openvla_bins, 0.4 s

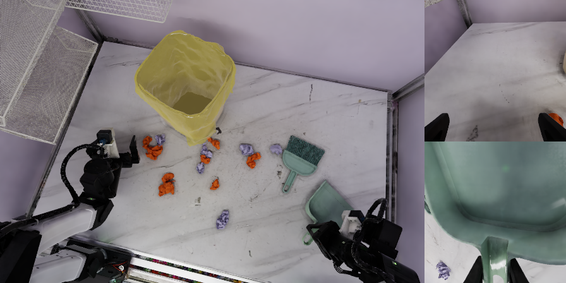R 299 265 675, -24 1 97, 58 80 14, 26. L -302 -7 737, -7 -77 64, 99 1 12, 93. Camera 770, 0 -26 -97

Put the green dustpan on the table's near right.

128 128 128 128 128 128 138 128 128 128 128 128 128 255
